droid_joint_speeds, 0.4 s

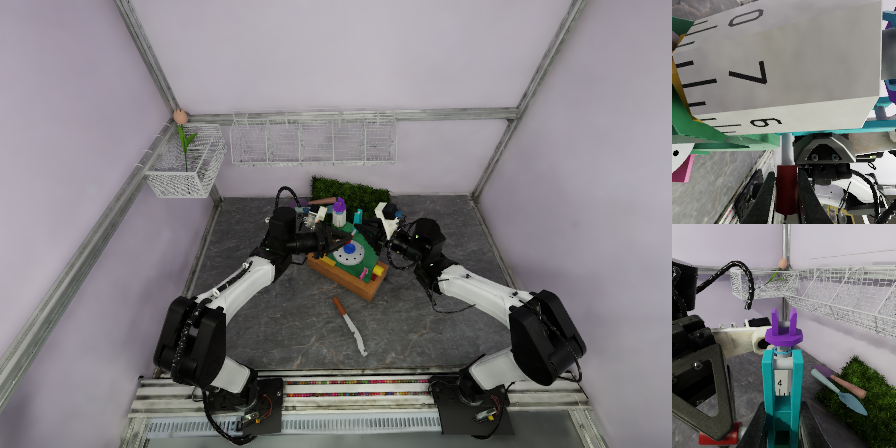R joints 30 85 51 36 -28 0, 367 -18 293, 55 83 1, 83 -55 0, 21. L joints -26 86 58 11 55 -64, 335 24 268, 21 -96 -17, -14 -20 97, 13. Camera -113 59 888, 63 -1 -78, -2 -100 0

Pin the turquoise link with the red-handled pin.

[0.00, 0.00, 0.00, 0.00, 0.00, 0.00, 0.85, 0.00, 0.03, 0.03, 0.00, 0.00, 0.00, 0.92]
